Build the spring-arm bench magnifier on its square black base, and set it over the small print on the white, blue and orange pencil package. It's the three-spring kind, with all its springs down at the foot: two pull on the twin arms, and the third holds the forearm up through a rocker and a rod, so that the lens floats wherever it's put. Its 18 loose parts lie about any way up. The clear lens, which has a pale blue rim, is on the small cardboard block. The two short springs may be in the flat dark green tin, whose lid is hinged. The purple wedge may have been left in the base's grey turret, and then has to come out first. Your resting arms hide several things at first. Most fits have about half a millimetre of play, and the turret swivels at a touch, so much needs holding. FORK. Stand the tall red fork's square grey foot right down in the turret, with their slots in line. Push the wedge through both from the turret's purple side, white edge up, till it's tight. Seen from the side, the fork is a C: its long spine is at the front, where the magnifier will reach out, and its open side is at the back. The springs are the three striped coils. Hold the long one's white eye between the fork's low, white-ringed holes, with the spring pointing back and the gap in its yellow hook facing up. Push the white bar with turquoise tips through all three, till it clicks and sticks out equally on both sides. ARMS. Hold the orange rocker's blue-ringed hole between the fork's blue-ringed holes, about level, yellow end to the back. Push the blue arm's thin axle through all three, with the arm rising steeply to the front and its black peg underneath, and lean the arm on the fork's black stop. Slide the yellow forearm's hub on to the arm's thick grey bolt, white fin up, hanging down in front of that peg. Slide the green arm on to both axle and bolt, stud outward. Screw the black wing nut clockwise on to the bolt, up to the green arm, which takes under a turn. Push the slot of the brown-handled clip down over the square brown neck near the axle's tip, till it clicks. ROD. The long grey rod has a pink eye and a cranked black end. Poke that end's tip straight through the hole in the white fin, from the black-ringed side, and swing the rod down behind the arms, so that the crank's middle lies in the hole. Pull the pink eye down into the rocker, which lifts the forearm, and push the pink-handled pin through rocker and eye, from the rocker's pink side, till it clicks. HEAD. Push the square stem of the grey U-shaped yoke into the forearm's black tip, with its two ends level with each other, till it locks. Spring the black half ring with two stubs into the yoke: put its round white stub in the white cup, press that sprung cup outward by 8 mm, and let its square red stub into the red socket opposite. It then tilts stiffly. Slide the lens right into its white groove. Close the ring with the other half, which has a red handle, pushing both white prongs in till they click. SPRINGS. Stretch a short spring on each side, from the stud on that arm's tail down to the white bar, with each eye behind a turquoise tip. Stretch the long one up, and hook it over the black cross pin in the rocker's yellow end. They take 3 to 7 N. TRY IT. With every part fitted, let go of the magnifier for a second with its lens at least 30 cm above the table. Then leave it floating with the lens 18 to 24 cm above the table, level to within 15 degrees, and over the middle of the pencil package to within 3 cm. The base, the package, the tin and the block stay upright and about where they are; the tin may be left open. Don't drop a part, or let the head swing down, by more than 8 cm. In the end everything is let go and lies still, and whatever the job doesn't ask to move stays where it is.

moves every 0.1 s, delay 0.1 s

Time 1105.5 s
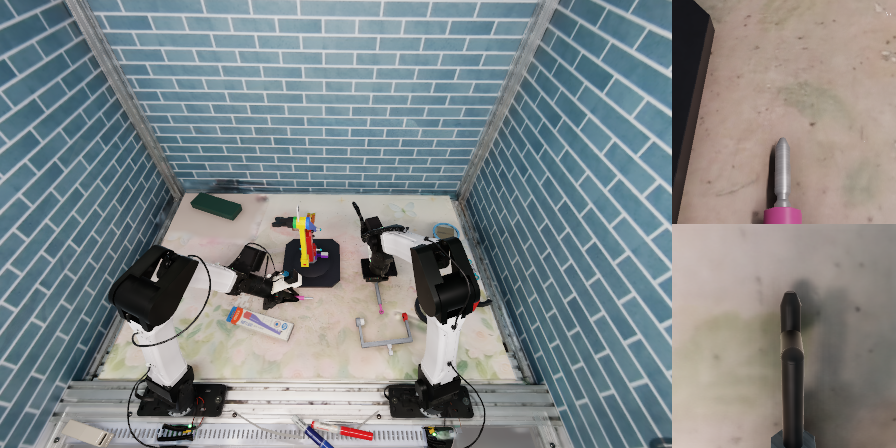C550 R535716372500600508600499510010 L473715357579561504505500400012

R500500500500500500491 L500499500500500500495
hold
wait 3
R500490500 L500490500
R500481499 L500480499
R500466500 L500465499
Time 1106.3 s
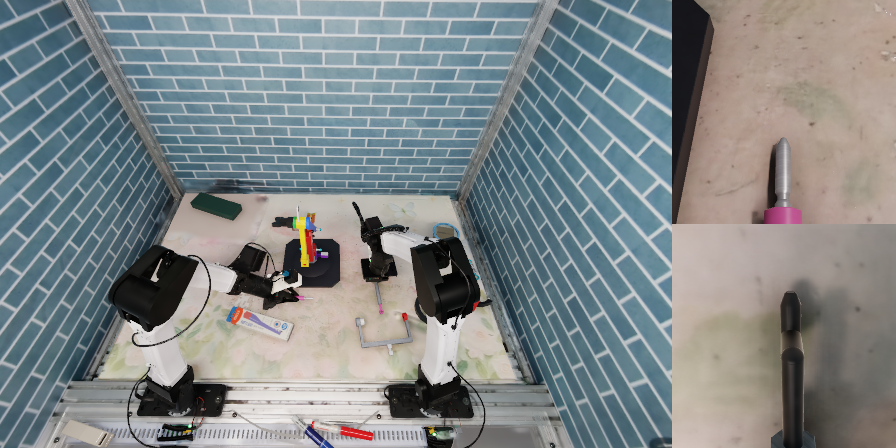C550 R535716372500600507600499510010 L473715357579562503505499400012

R499451502 L500452500
R497447508506496499491 L499460501
R496450509508492497491 L496477498500501500490
R496459507509489495491 L493495495497501502490
R497464507509487493491 L492499494497501502490
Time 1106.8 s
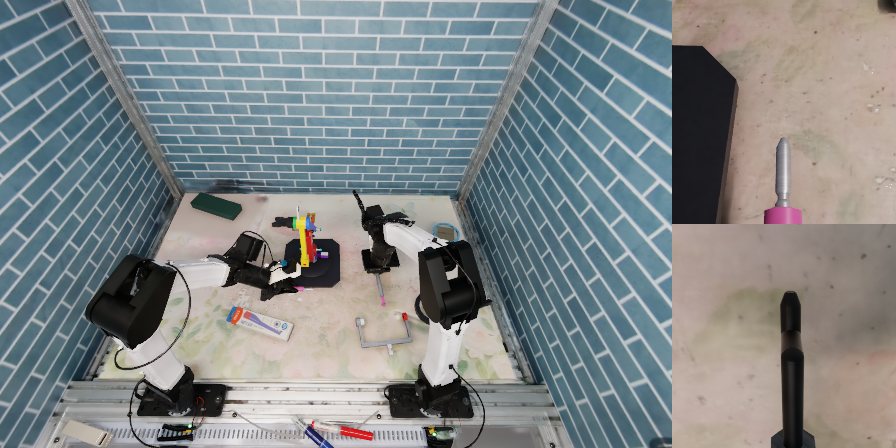C550 R534704373501600508599498513010 L474703357579561504504501400012

R493457510512485493491 L494496498
R490447514516483493491 L493493502
R491449515516486495491 L493492504
R491446513517486494491 L493490504
R492446511517486493491 L494490503
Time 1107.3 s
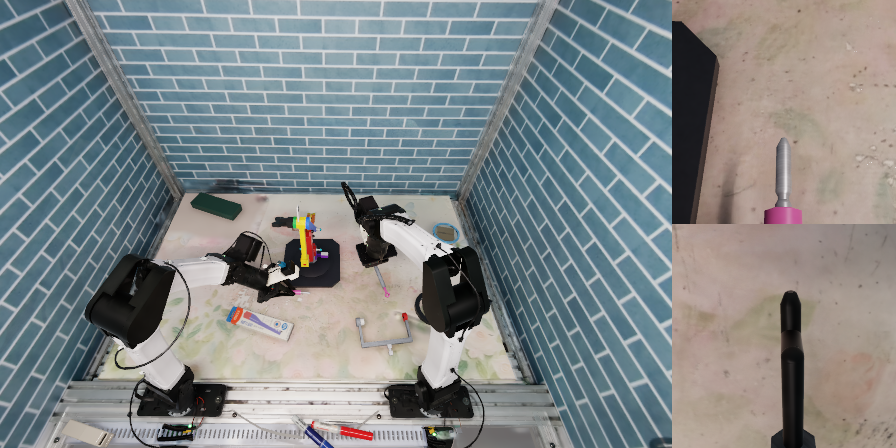C550 R531693375505598518595490530010 L471704356577564501503497400012

R492450510516487494491 L495489503
R491445509517487494491 L495487504502501498490
R492442508518487494491 L495486504503501498490
R493443507517488494491 L495486503503501498490
R493440505518488494491 L494487501502500498490
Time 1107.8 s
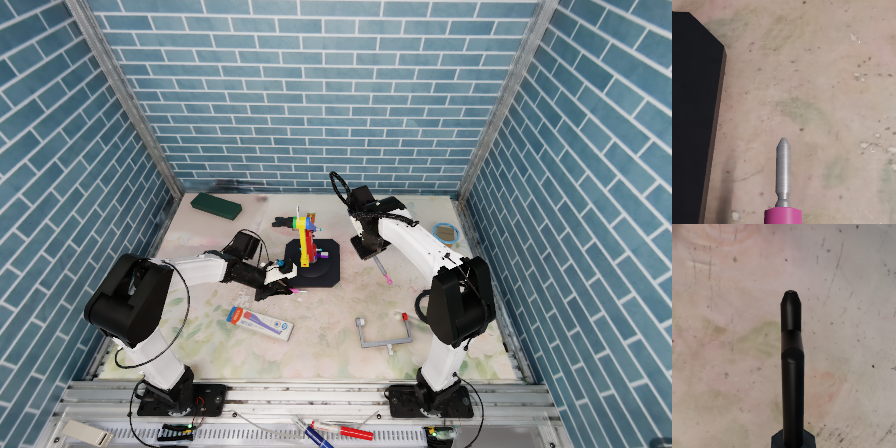C550 R527678377507594534586478545010 L469704357576565501503497400012

R495439503518489494491 L494486501502500497490
R495440502518489494491 L494486502502500497490
R496438499519489494491 L495486502502501497490
R497436498519489494491 L495486502502501497490
R498436497519490494491 L496485501502502497490
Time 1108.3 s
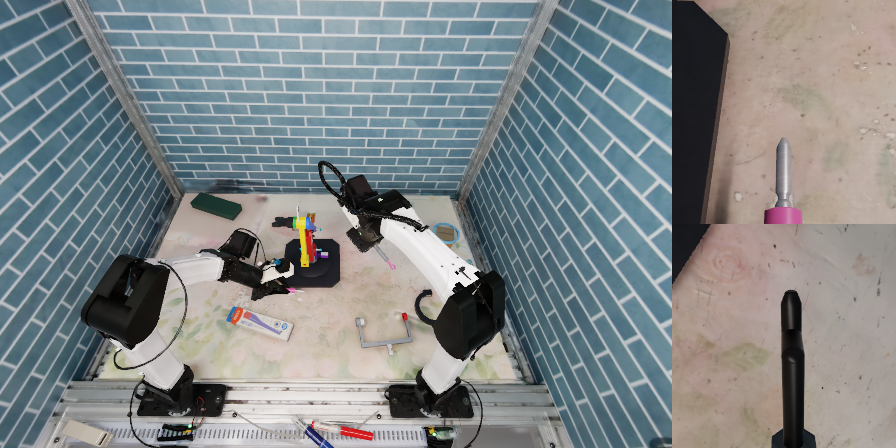C550 R524663376507588547577466553010 L467703357576565501504497400012

R499435495519491494491 L495485500502502497490
R501435493520491494491 L494484499502502497490
R502435490520491494491 L493484498502502496490
R503448494516494496491 L495485498502501496490
R504446493517495496491 L495484497501502496490
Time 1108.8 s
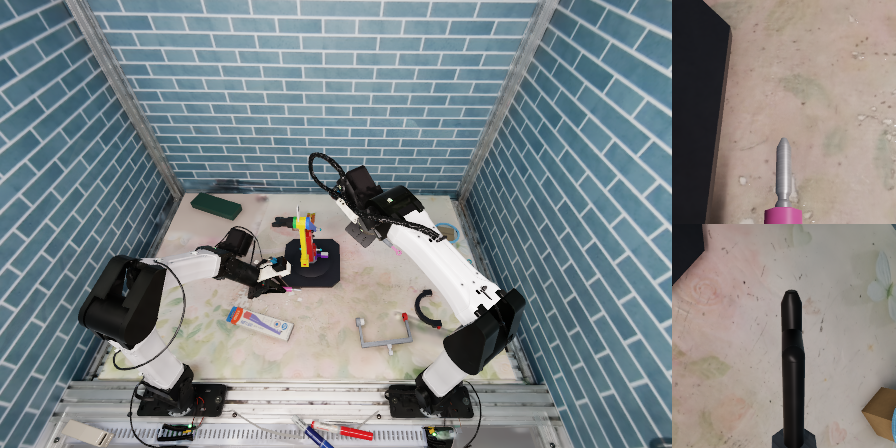C550 R522646373505579561566452558010 L465702357575566500503497400012

R505445493518495496491 L494484497501502497490
R504438489520494496491 L491483497500502497490
R505444491518496498491 L493484497501502496490
R502442492520494496491 L488480493500502496490
R499444493521493492491 L484476490499503496490
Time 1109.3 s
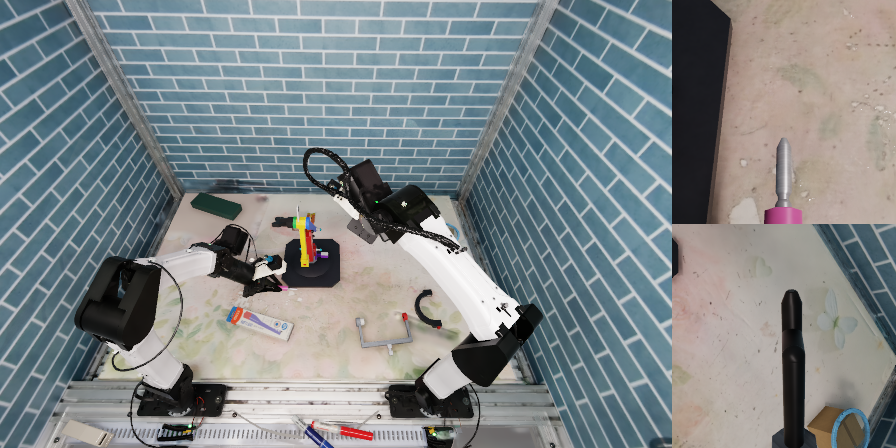C550 R522633370503570571556440557010 L462700357575566499502496400012

R490454497520491488491 L476467487498503495490
R485461501519492487491 L473462483498504495490
R488468504517495491491 L479468481497504495490
R487473507515497492491 L483467490500502494490
R485479508514498491491 L485465501503500493490
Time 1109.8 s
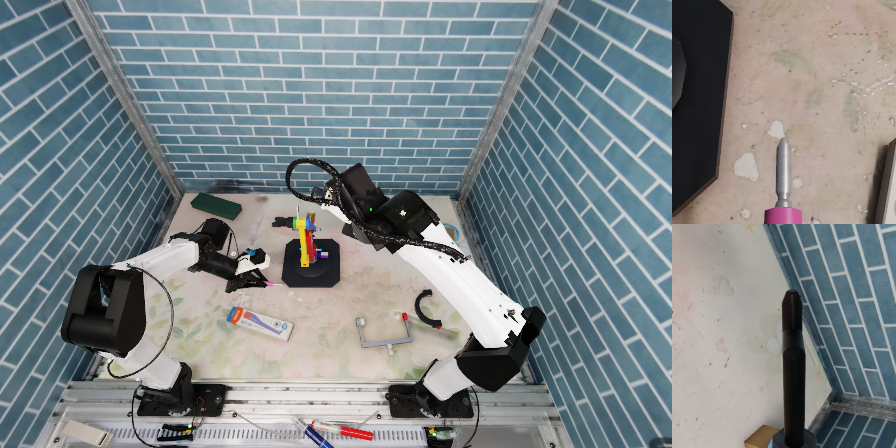C550 R517625367503561580535425556010 L453691356576566498501496400012

R481484508513497490491 L483460513506498492490
R485484508512498493491 L488466510506499492490
R487485507511499494491 L499472515505501492490
R486488505510499494491 L508478521504503492490
R480492503510498493491 L512478532504504492490
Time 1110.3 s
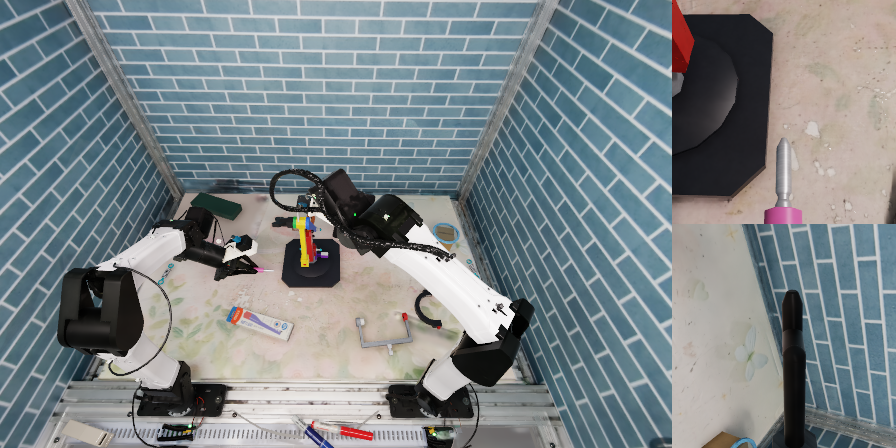C550 R511625368505555583520418553010 L447681362578562504503504400012

R484492503509498495491 L510485525502503493490
R487491504509500497491 L512488524502503493490
R490489504509500498491 L515488525502504493490
R488488503509500498491 L517486533504505493490
R487490502508500497491 L518487536504505492490
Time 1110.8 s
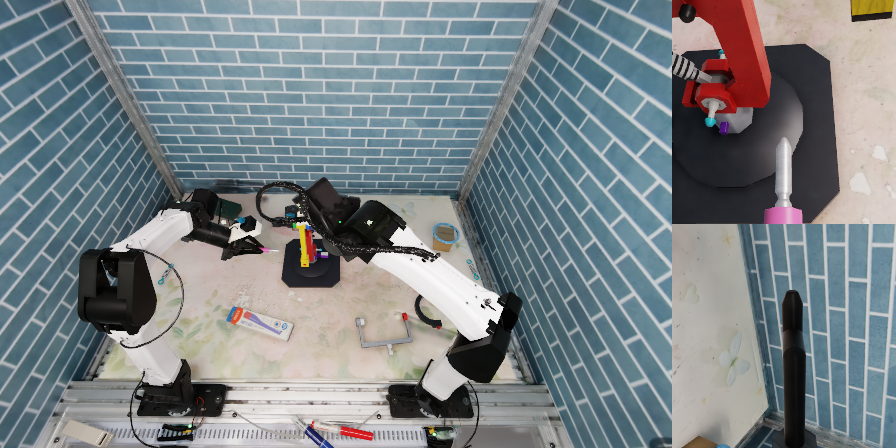C550 R505627368505552585508415552010 L450676377581559506500510401012

R486490502508500496491 L518489535504505492490
R483490502508500498491 L519491533504505492490
R480489502508500500491 L520492531504505492490
R484485503508501503491 L515494518502504493490
R491482503508502505491 L514494516502504493490
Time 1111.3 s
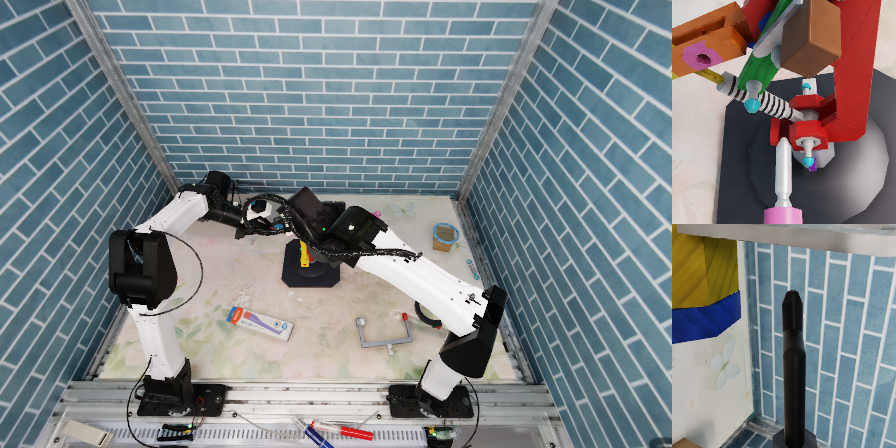C550 R499630367506552585497415552010 L457674392583555507496518402012

R497478504508503506491 L513494516502504493490
R499476503508503507491 L513494519503504493490
R499476503508503507491 L511496510501503494490
R499478503508503506491 L510497506500503495490
R499482502507503506491 L511496505500502495490
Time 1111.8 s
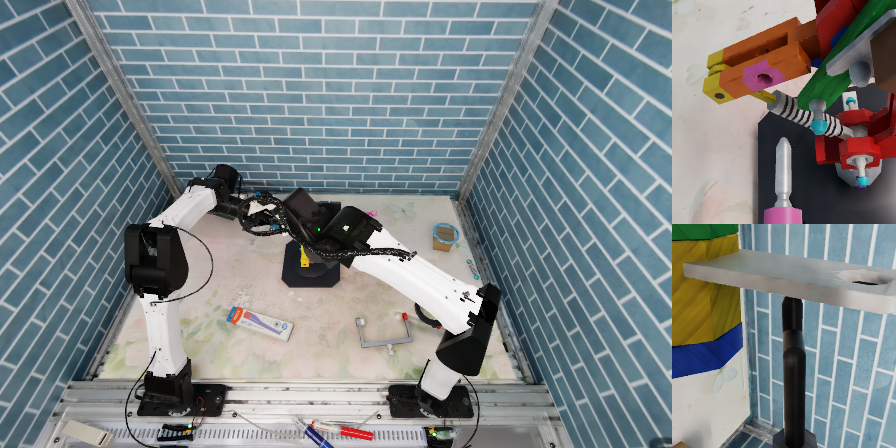C550 R498629368506550586498414550010 L460674400585552507494522403012

R499488501505502504491 L512496507501502495490
R500493500503501503491 L511498505500502495490
R501495500 L510497506500502495490
R501497499 L510496504500502495490
R501498499 L511496500500502496490
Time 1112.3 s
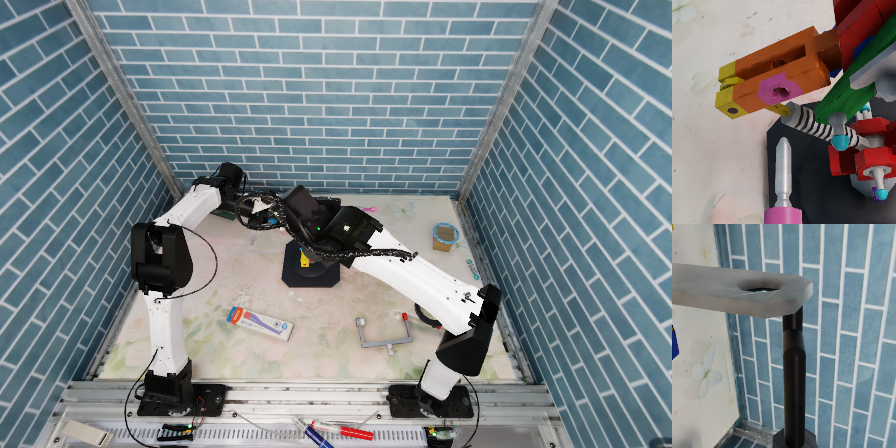C550 R497626368506545589501411545010 L463674402586551506493524403012

R501499499 L511496498499502496490
R501499499 L509496498499501496490
R501499499 L506496499499501496490
R501499499 L504496500499500496490
L503497499499500496490
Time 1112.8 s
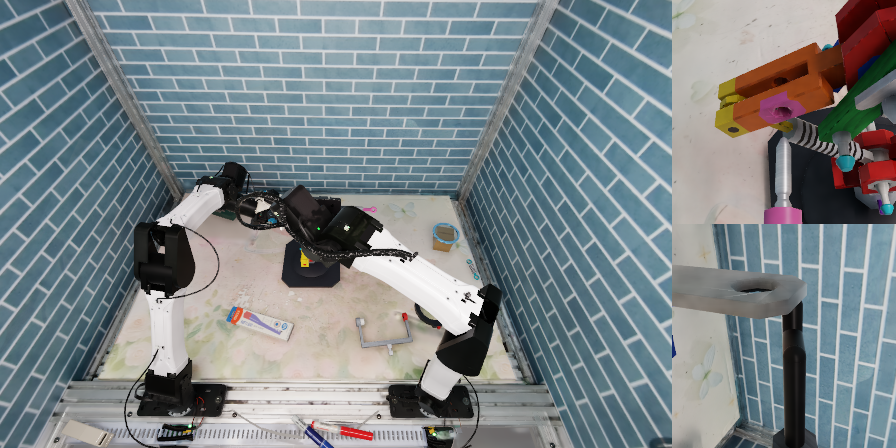C550 R497626368506545589502411545010 L465674402586551506492524403012

L503497499499500496490
L503498498498501497490
L502498497
L501499497
L501500498
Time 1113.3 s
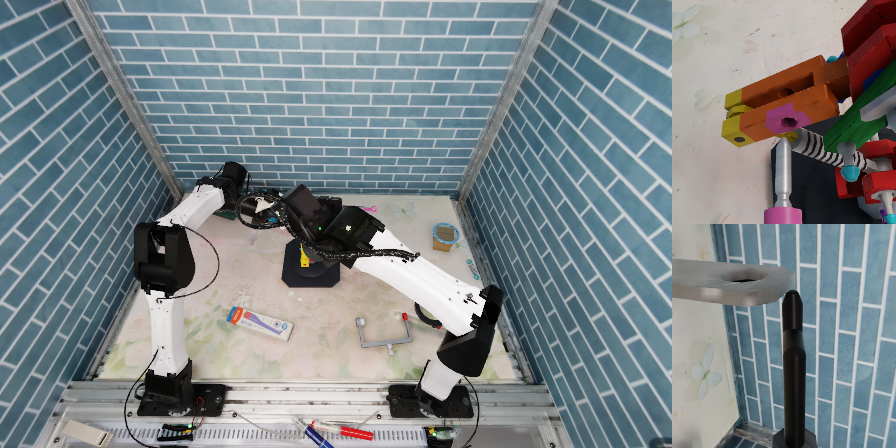C550 R498625368506545589503411545010 L465673402587548505492525403012

hold
hold
hold
hold
hold
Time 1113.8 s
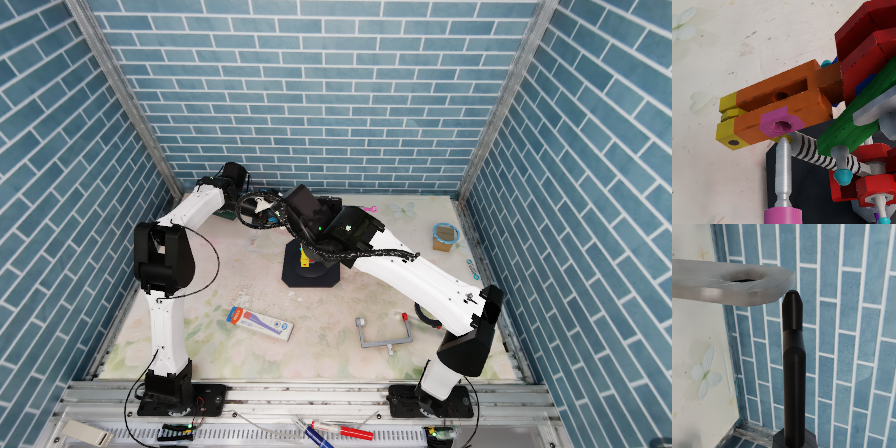C550 R498625368506545589503411545010 L466673402588548504492523403012

hold
hold
hold
hold
hold
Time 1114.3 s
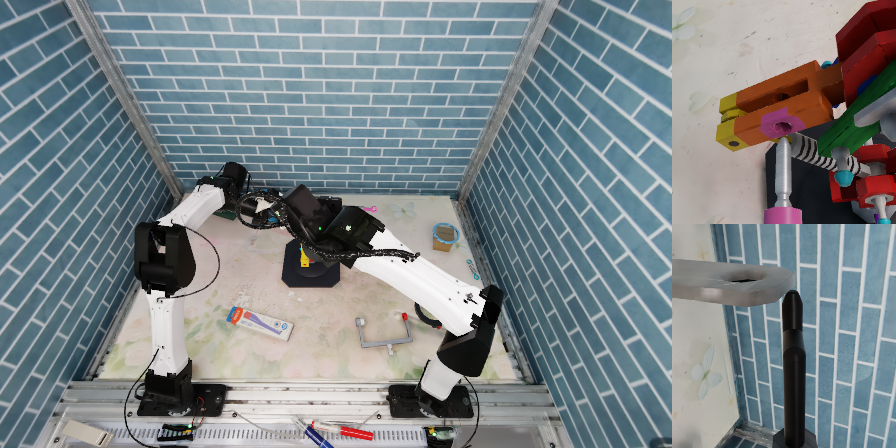C550 R498625368506545589503411545010 L466673402588548504492523403012

hold
R501501498
R502502496501499500491
R502503495
R503503494502498500491
R501502495
R501502495503498499491
R499501497
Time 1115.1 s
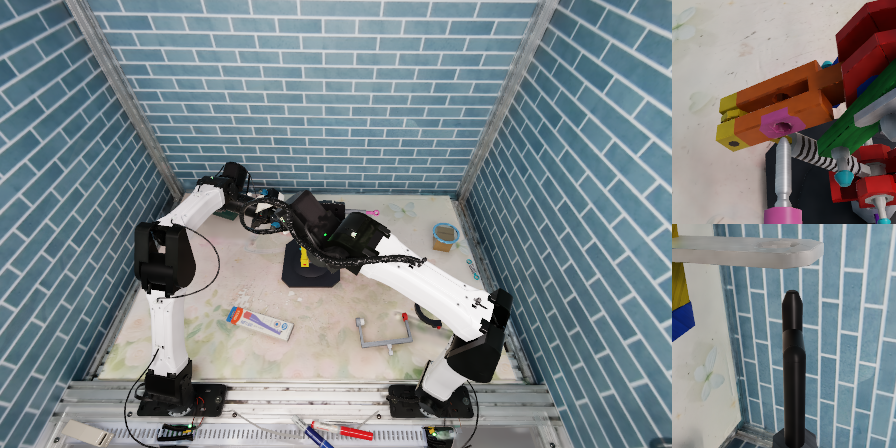C550 R499626366504544589503410544010 L466673402588548504492523403012

hold
hold
hold
hold
hold
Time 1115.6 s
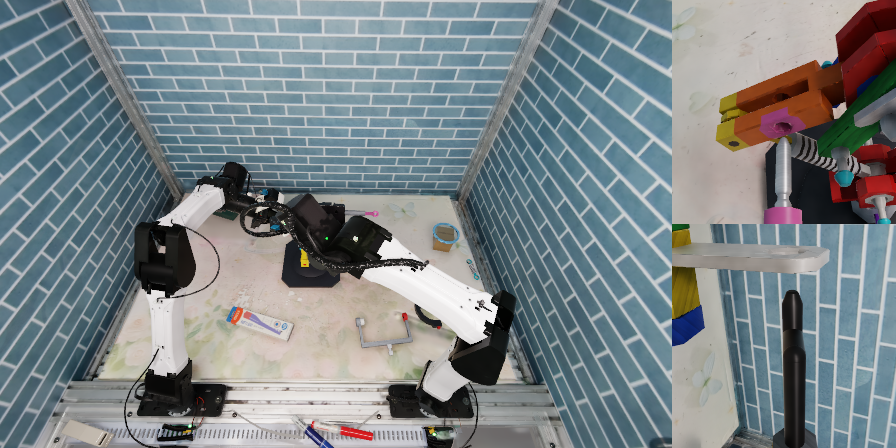C550 R498626365502544590502410543010 L466673402588548504492523403012

R502500500
R502499500
R502499500
hold
hold
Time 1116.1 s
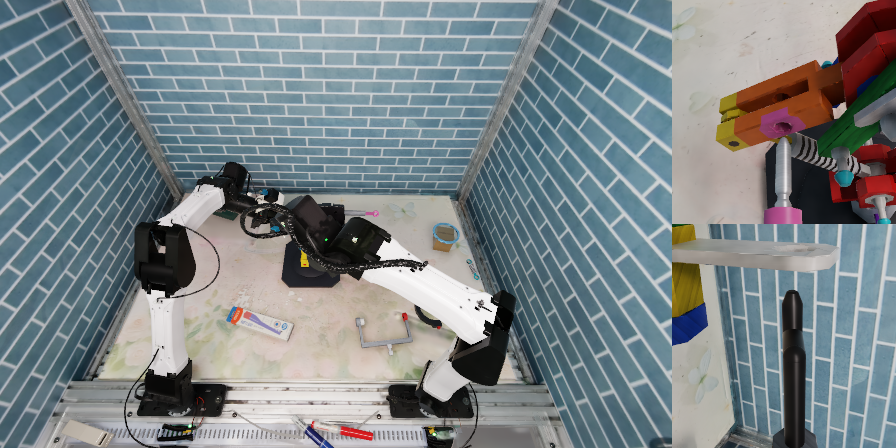C550 R498626366503543590501410543010 L466673402588548504492523403012

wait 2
R498500500
R497500500
R496500500
R494500500
R493500501
R493500502
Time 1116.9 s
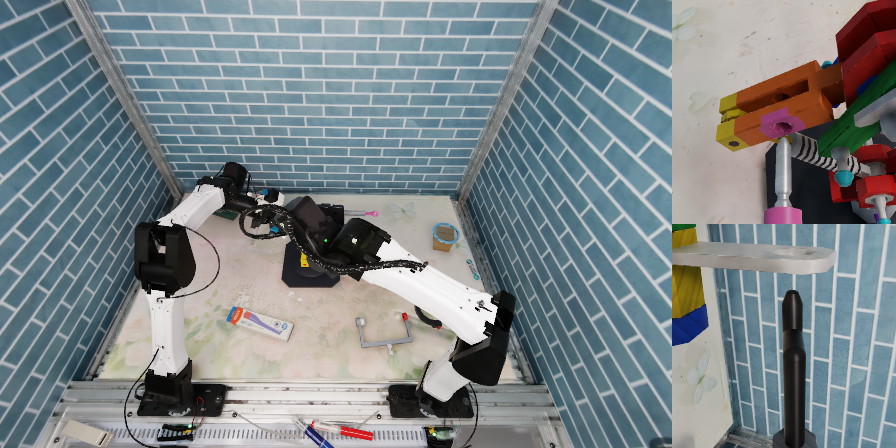C550 R498626365503542591501409542010 L466673402588548504492523403012

R492500502
R491501503
R492503502
R494503502
R496503502
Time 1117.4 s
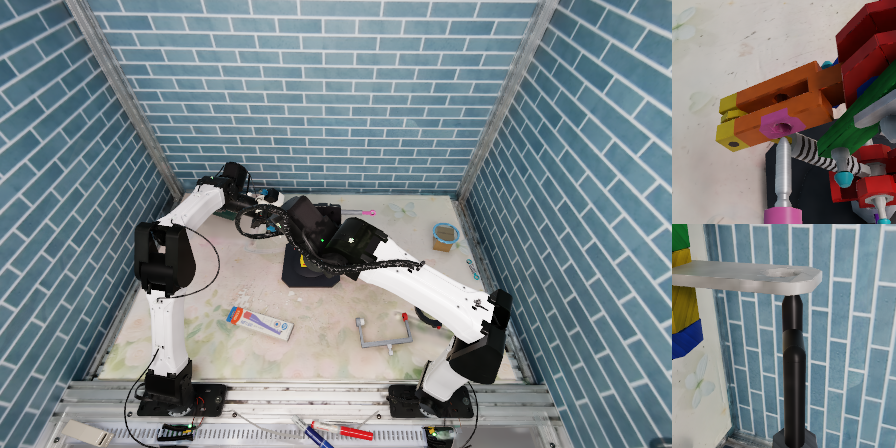C550 R496625365502541591501409541010 L466673402588548504492523403012

R496503502
R496503502
R496503502
R496503502
R498503501
R499502500
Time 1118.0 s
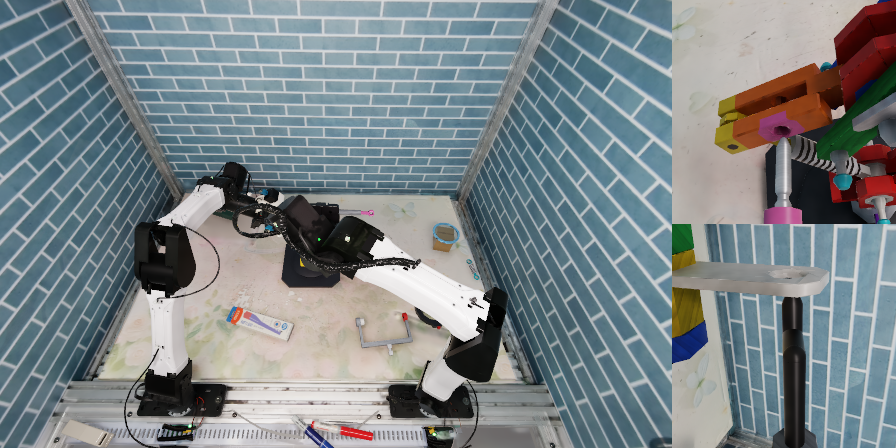C550 R496626366503542591501409542010 L466673402588548504492523403012

hold
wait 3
R498500500
R496500500
R495500500
R495500499
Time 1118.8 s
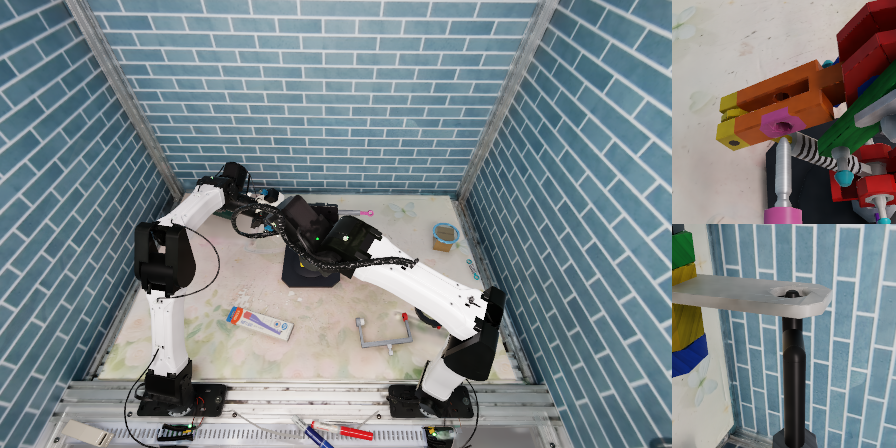C550 R495626366504542591501409542010 L466673402587548504492523403012

R497500499
hold
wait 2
R496499501499496502491
R493499502498491504491
R489499503498487506491
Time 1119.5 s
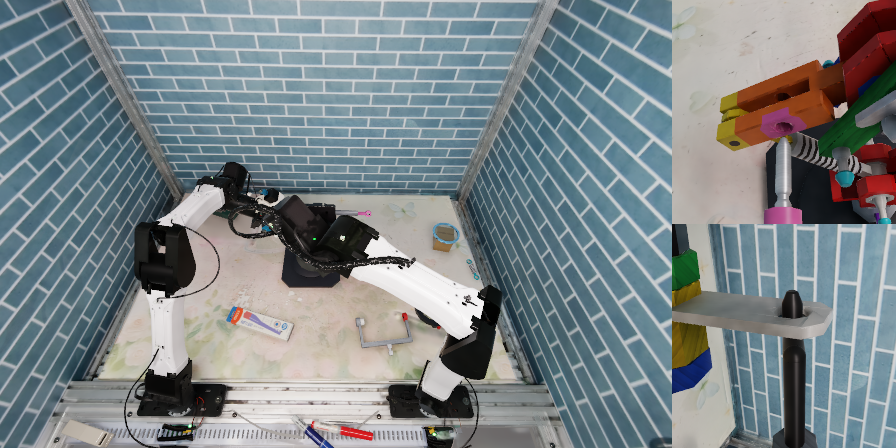C550 R494626366503543590501410543010 L466673402587548504492523403012

R486499503497484508491
R488500503497481510491
R488500503497479511491
R489500503497477512491
R488499502498477512491
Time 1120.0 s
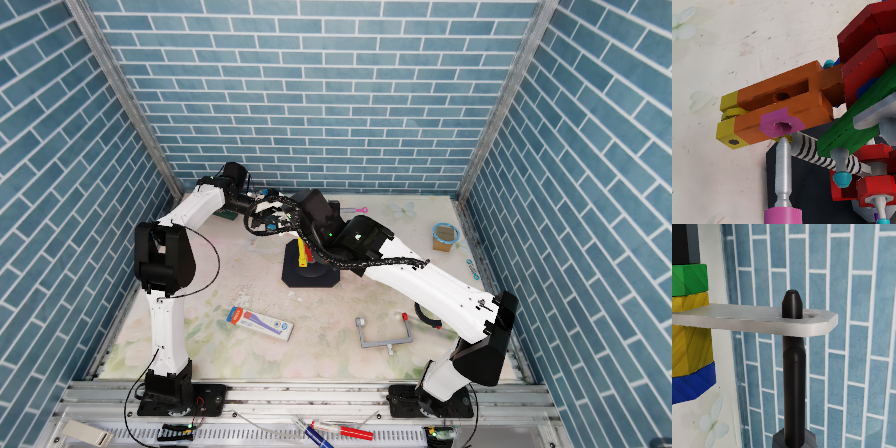C550 R493628368487546588502412547010 L466673402587548504492523403012

R486499501498476512491
R486499500499476512491
R486498500499476512491
R486498499499476512491
R486497499499476513491
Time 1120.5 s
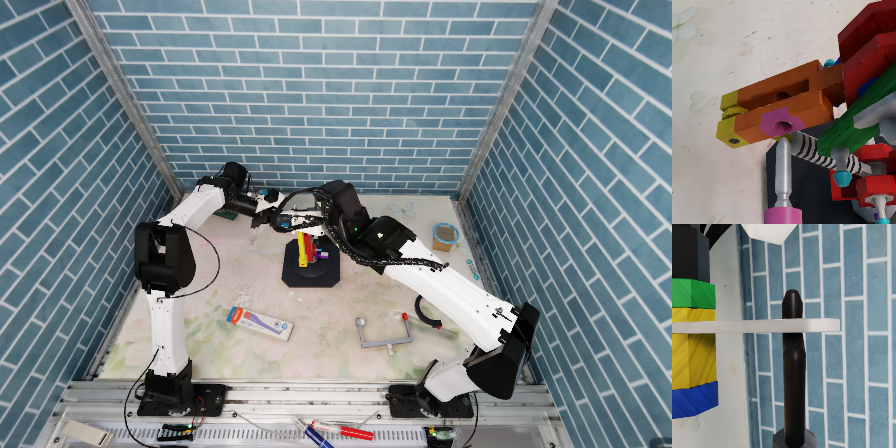C550 R492630371464547580503414552010 L466673402587548504492523403012

R486497498500476513491
R486497497500476513491
R486496496500477513491
R486496495501477514491
R487495495501477514491
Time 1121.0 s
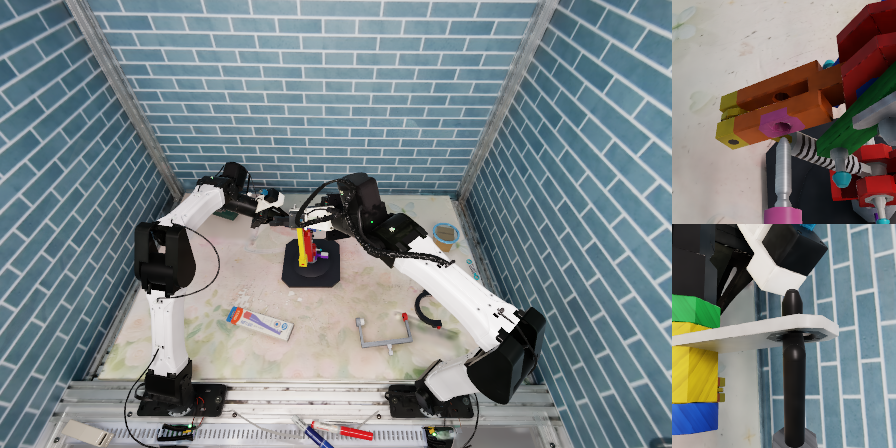C550 R490632374443545569504418557010 L466673402587548504492523403012

R487495495501477514491
R487494495501478514491
R486494495502478515491
R484494496502478516491
R485493496502478516491
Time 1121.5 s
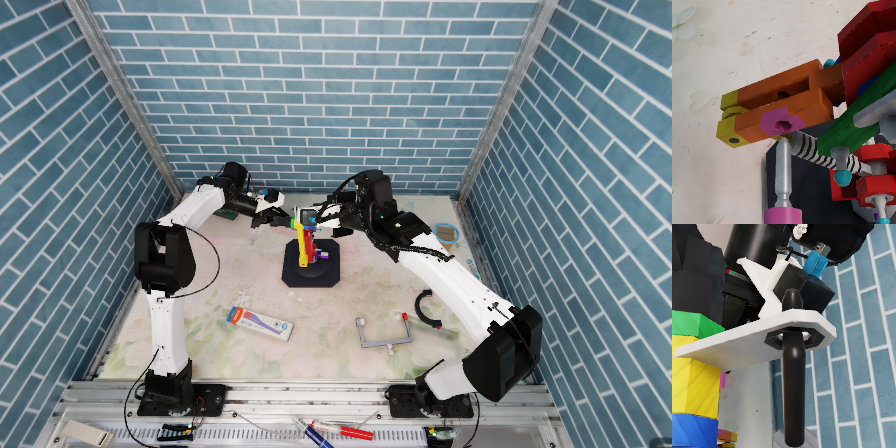C550 R489633375426538555504421561010 L466673402587548504492523403012

R485493495501478516491
R486492494501478517491
R487492493501478517491
R487491492502478517491
R488490491502479517491
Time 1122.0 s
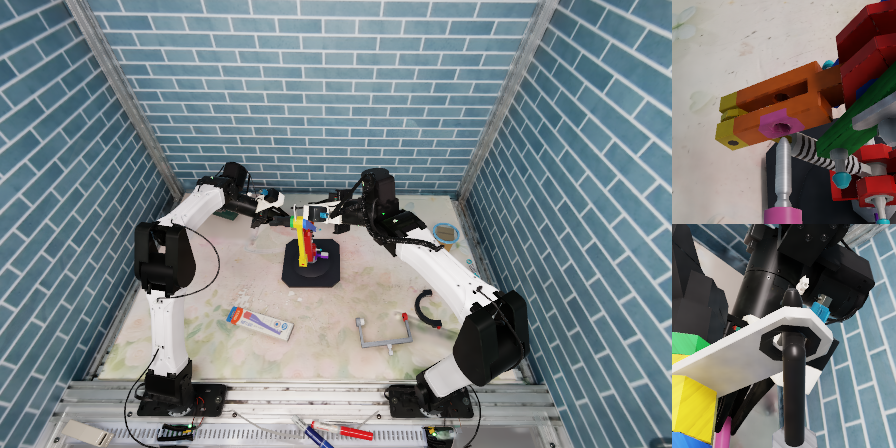C550 R485635377412527539505423564010 L466673402587548504492523403012

R489489490502479518491
R491488490502480518491
R492486490503480518491
R493485489503480518491
R495488489503484514491
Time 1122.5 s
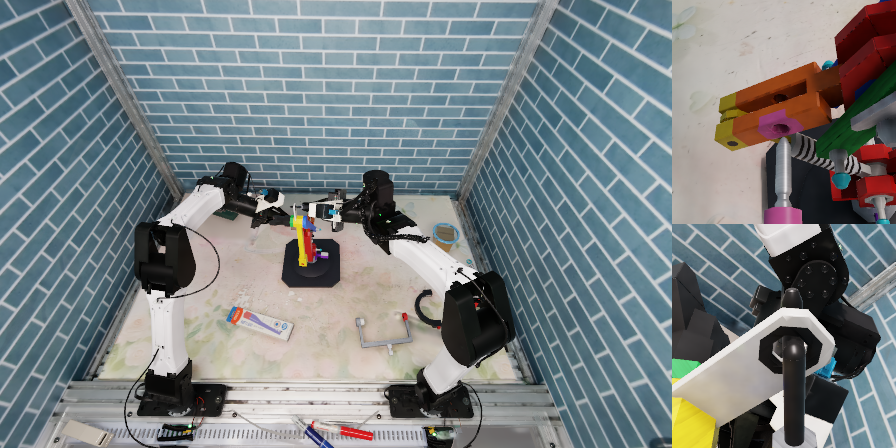C550 R481636378403511522507427568010 L466673402587548504492523403012

R497490489503487510491
R500493490503490507491
R501496491503492506491
R501498492503493505491
R501501493502493504491
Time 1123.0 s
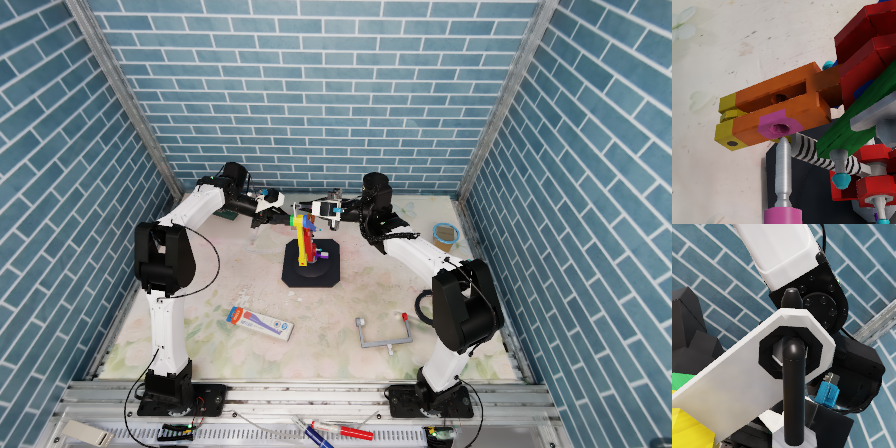C550 R479636379401502513507429571010 L466673402587548504492523403012

R502502494502494503491
R502502493502495502491
R503501493502496502491
R503501494502497501491
R503501494502497501491
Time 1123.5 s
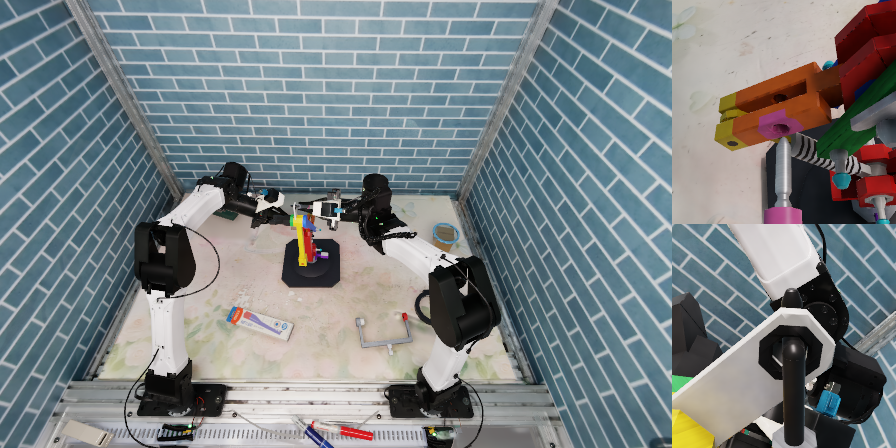C550 R479636379401500510507429570010 L466673402587548504492523403012

R503501494502497501491
R503501494501497501491
R502500496
R502500497
R501500498
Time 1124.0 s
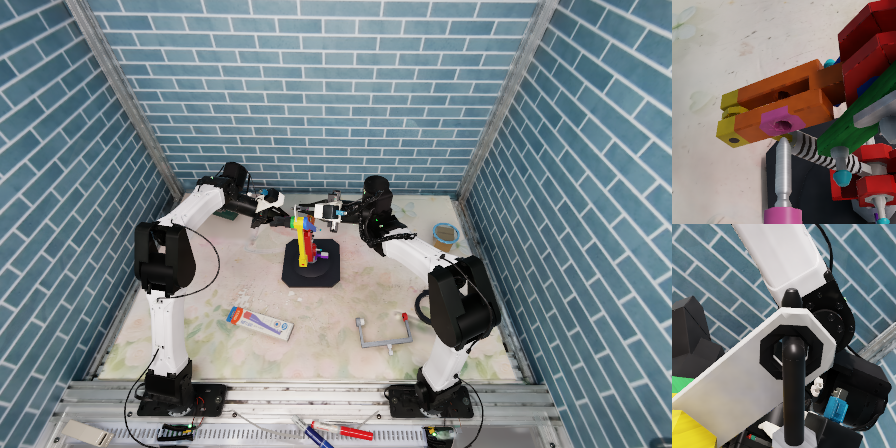C550 R479636377400499508506429570010 L466673402587548504492523403012

hold
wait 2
R501502503495500499491
R502504506491501499491
R502504506491500499491
R501506508490500499491
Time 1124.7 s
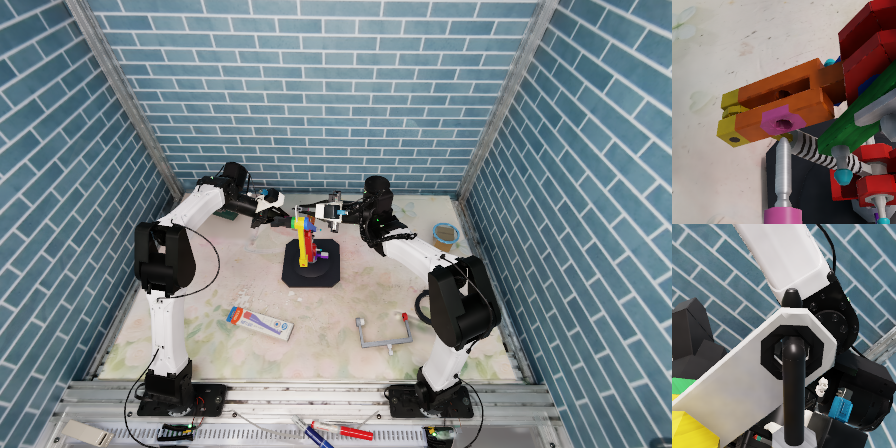C550 R480637377400499507505431572010 L466673402587548504492523403012

R500507510489501500491
R500507511489502500491
R500508512491502500491
R500508513492503499491
R500510514492503499491
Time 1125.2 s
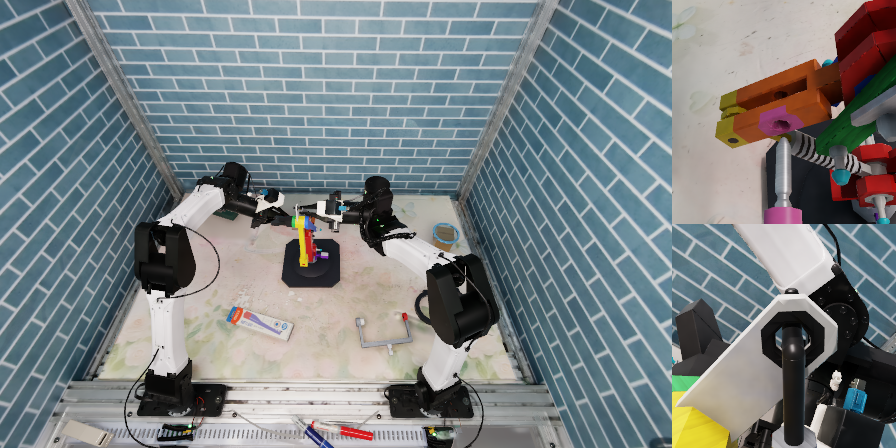C550 R480638377400499505504438578010 L466673402587548504492523403012

R500511514493503499491
R500510514494504499491
R500510514495504498491
R501510514495504498491
R501510514495504498491
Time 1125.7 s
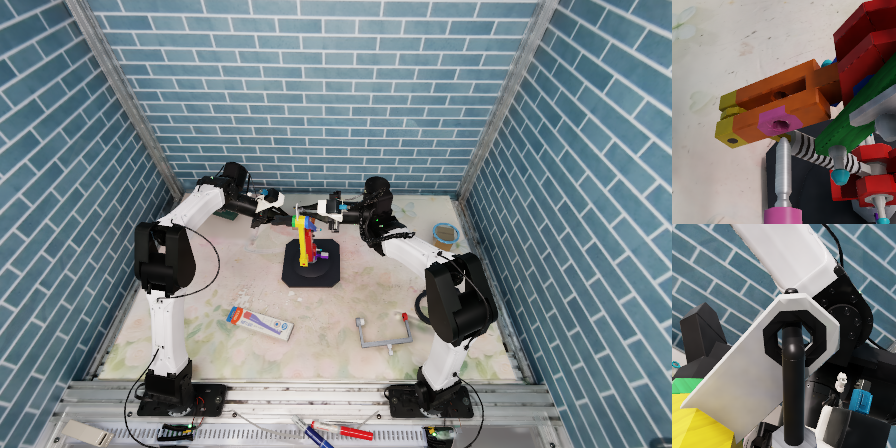C550 R480638377400499503503440580010 L466673402587548504492523403012

R500510514495505498491
R500510513495504498491
R501511511495504498491
R501510510495504498491
R501511508495504498491
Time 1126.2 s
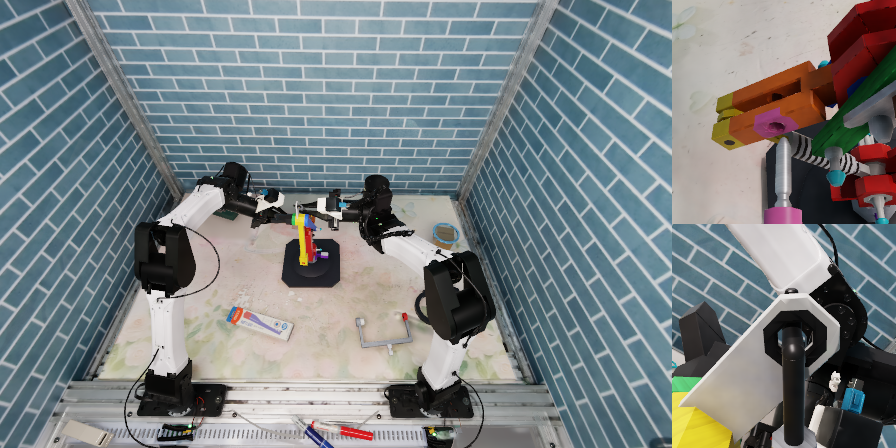C550 R479638378400499503504440580010 L466673402587548504492523403012

R501511507495504498491
R501510507496504498491
R501510507496504498491
R501510506497503498491
R501510506497503498491
R501510506497503498491
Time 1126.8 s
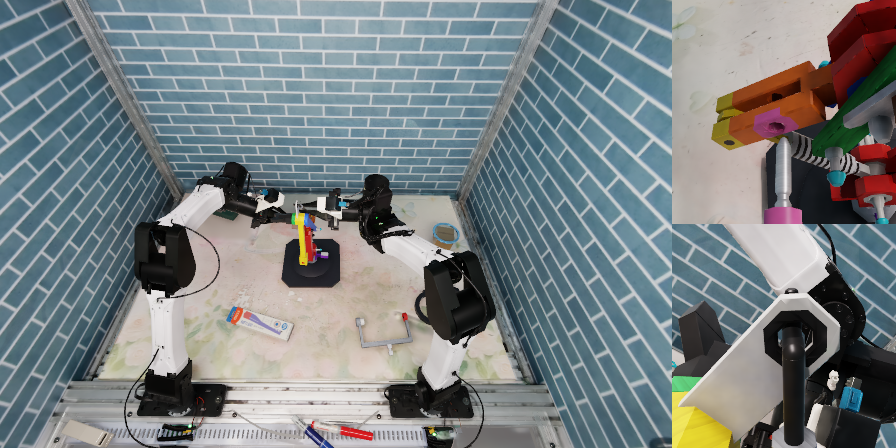C550 R479638379400499504504440580010 L466673402587548504492523403012

R501510506497503499491
R501510505497503499491
R501510505497503499491
R501511505497503498491
R501511505496503498491
R501510505497503498491
R501510505497503498491 L495500499
R501510505497503499491 L490501498
R501510505497503499491 L481508504500497501490
R501510505497503498491 L473514509499494502490
R501511505497502498491 L466526512496490503490
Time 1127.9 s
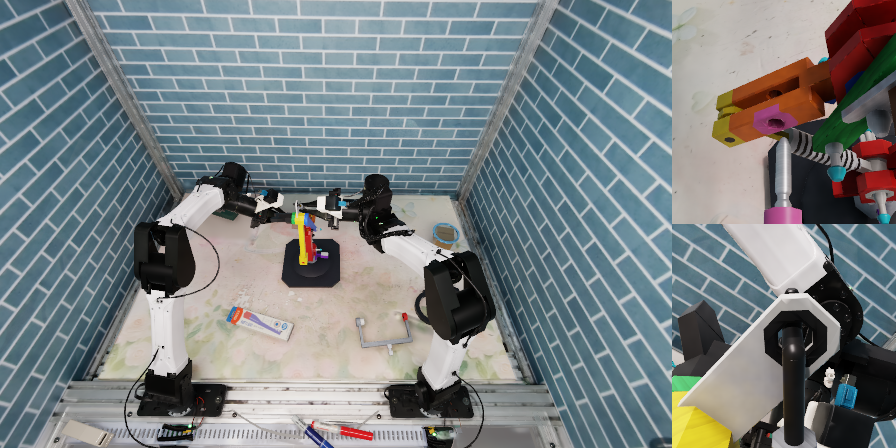C550 R479638379400499504504440580010 L464674402587548505492525403012

R501510505497502498491 L464536513494488504490
R501510505497502498491 L468540512493488505490
R501510505497503499491 L470541510492488505490
R501510504497503499491 L470542508491487504490
R501510504498502499491 L468544505490487504490
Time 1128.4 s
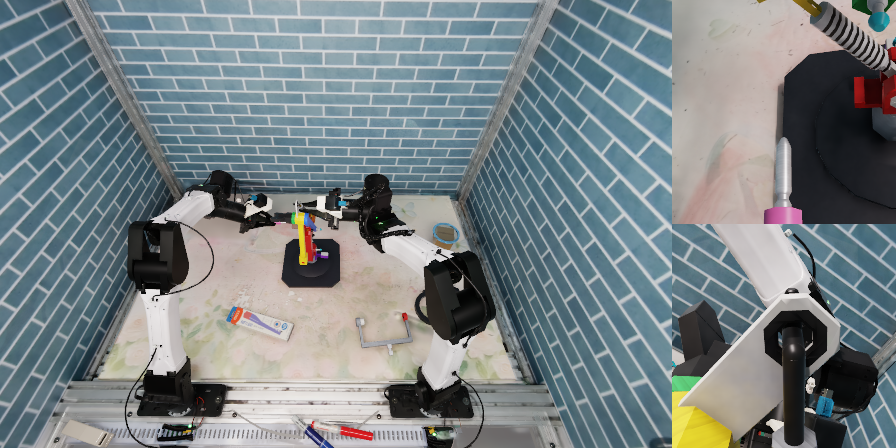C550 R479638379400499504504441580010 L453685407584553513503519402012

R501511504497502498491 L474535504492489503490
R501511504497502498491 L476534501492490503490
R501511504497502498491 L476536496491490502490
R501510504497502499491 L475538494490490502490
R501510504497502499491 L476536494491491502490
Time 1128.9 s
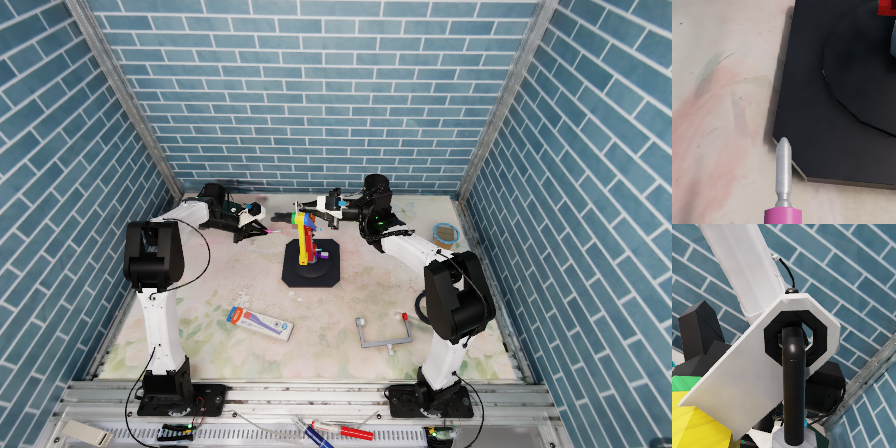C550 R479638379400499504504441580010 L444697407580557518514510402012

R501510504498502499491 L480531496492492502490
R501511504497502498491 L485526496494493501490
R501511504497502498491 L487524496495494501490
R501510504498502499491 L489524496496495501490
R501510504497502499491 L490522497496496501490
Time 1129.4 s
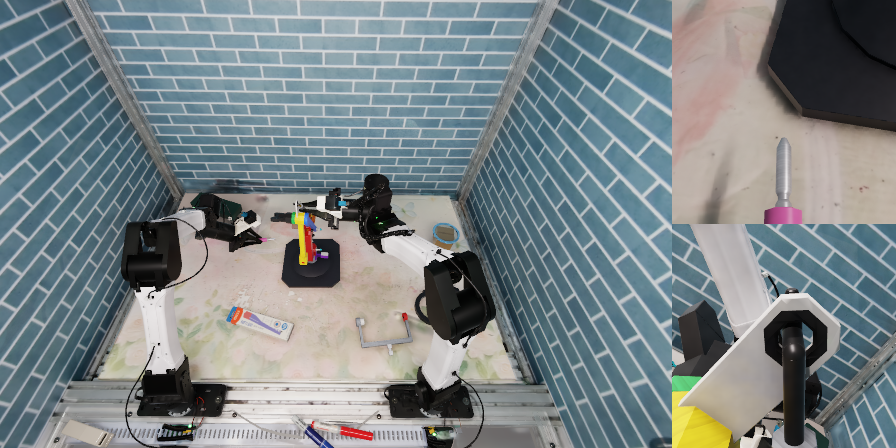C550 R479638379400499504504441580010 L438706406578559520521505402012

R501510504498502499491 L492520497497496500490
R501510504497502499491 L493518496496497500490
R501510504497502499491 L494517495496497500490
R501511504497502499491 L494516495496497500490
R501511504497502498491 L495516494495498500490
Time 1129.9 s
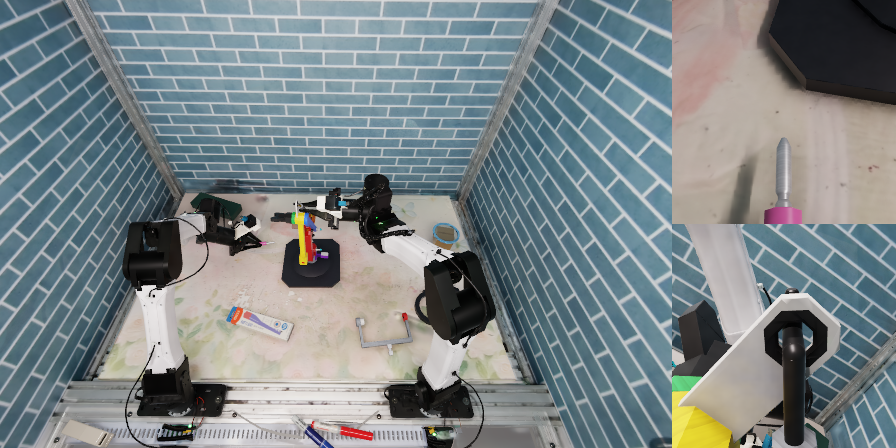C550 R479638379400499504504441580010 L437711406578560521523504403012

R501511504497502498491 L495515494495498500490
R501510504497502499491 L495513495496498500490
R501510504497502499491 L495509496497498500490
R501510504498502499491 L494507496497498500490
R501510504497502499491 L494507496497498500490
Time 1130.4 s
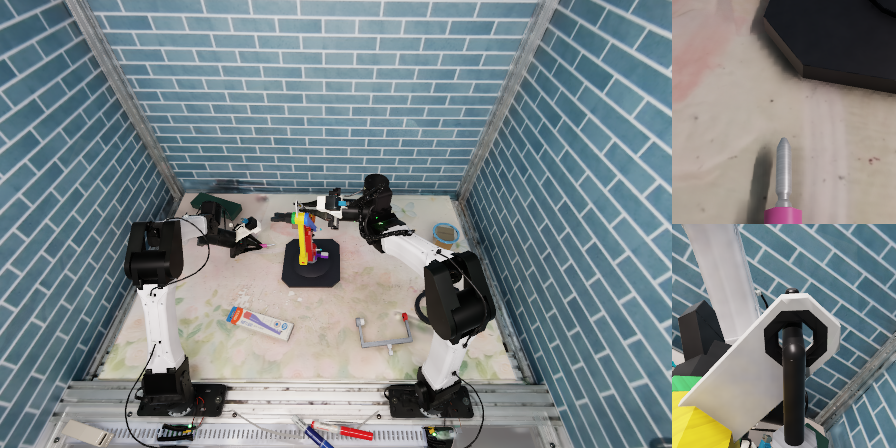C550 R479638379400499505504441580010 L438713405578560520523503403012

R501510504497502499491 L494507495497498500490
R501511504497502498491 L495507495497498500490
R501511504497502498491 L498505496497499500490
R501510504498502499491 L500502499
R501510504497502499491
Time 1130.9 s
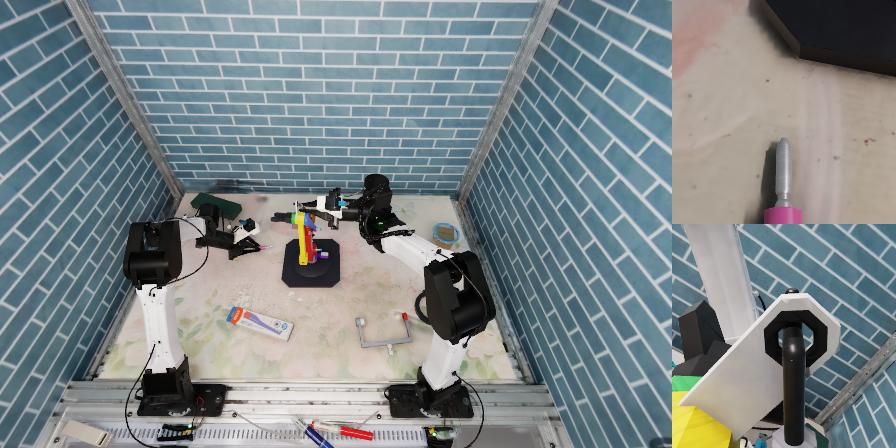C550 R479638379400499505504441580010 L436715404577560520525501403012

R501510504497502499491
R501510504497502499491
R501510504497502499491
R501511504497502499491
R501511504497502498491 L501499500500500500518
R501511504497502498491 L501499500500500500518
R501510504497502499491 L500499500500500500515
R501510504497502499491
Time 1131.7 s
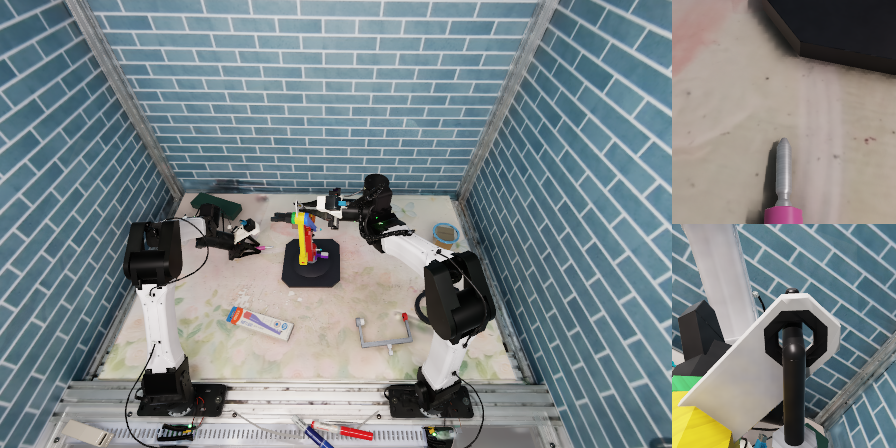C550 R479638379400499505504441580010 L436715404577560520525500403028

R501510504498502499491
R501510504497502499491
R501511504497502499491 L497491500
R501511504497502498491 L494484499
R501511504497502498491 L492477499
R501511504497502499491 L489471499
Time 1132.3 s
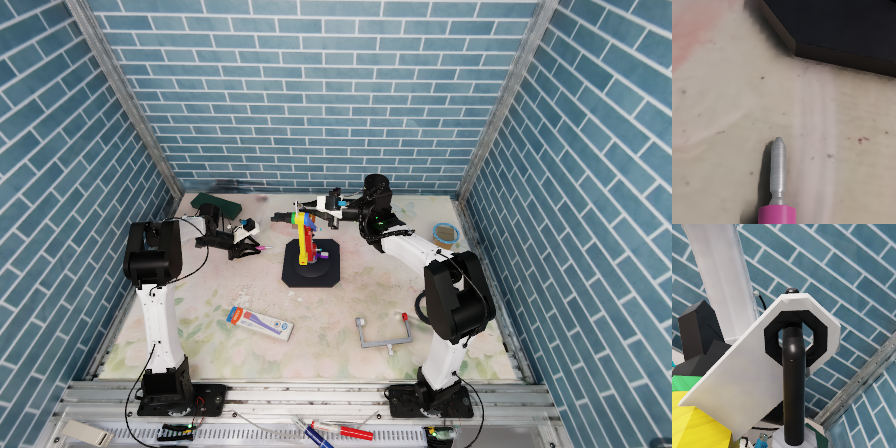C550 R479638379400499505504441580010 L436715403577561518525497403028

R501510504497502499491 L497456500510503499500
R501510504498502499491 L506442500519507497500
R501511504497502499491 L514427498526510495500
R501511504497502498491 L518422493528511494500
R501511504497502498491 L521423488528512493500
